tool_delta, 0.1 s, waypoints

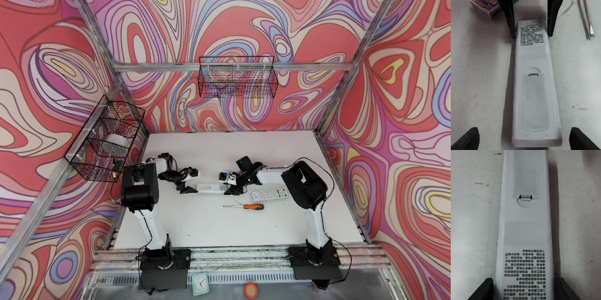R -4 872 459, -72 69 0, -1 -1 100, 50. L -156 839 468, 76 65 5, -1 9 -100, 76. Camera 891, -1 77 64, 100 1 0

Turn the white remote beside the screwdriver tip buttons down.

R494495502502497502458 L504514505494508490501
